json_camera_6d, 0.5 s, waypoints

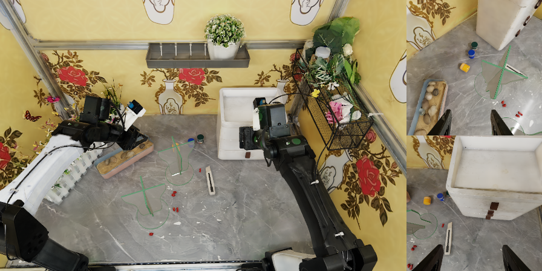R 159 -4 765, -11 -14 98, 99 -7 11, 70. L -217 -2 814, 52 5 85, 70 54 -46, 44. Camera 894, 1 -64 -76
{"right": {"position": [0.159, -0.004, 0.765], "rotation": [-0.051, -0.989, -0.142, 0.992, -0.067, 0.106], "gripper": 0.070}, "left": {"position": [-0.217, -0.002, 0.814], "rotation": [0.480, -0.842, -0.246, 0.704, 0.537, -0.465], "gripper": 0.044}}

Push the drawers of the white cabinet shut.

{"right": {"position": [0.174, -0.003, 0.758], "rotation": [-0.057, -0.986, -0.156, 0.996, -0.067, 0.059], "gripper": 0.070}, "left": {"position": [-0.217, -0.003, 0.814], "rotation": [0.482, -0.840, -0.247, 0.704, 0.540, -0.462], "gripper": 0.044}}
